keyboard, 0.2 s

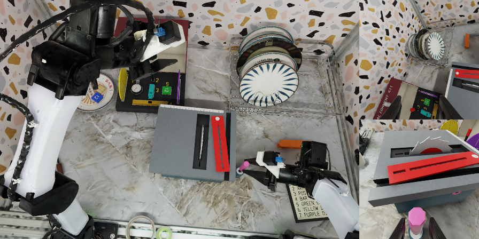R 218 775 212, -88 37 29, 31 0 95, 30. L -19 444 379, 75 48 46, 25 44 -86, 47. Camera 887, 1 90 43, 100 -1 0

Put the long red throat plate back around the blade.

-
